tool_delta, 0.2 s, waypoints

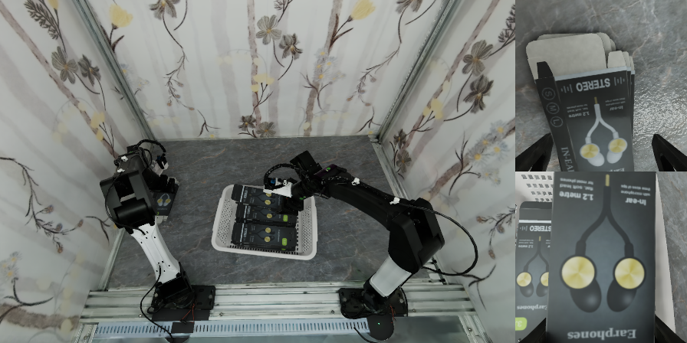R 67 742 437, -57 82 11, 12 -4 99, 70. L -411 839 557, 11 98 18, 99 -9 -14, 94. Camera 883, -1 79 61, 100 2 0

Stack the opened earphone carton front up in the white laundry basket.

R486496507505489502490 L486494498506484494501
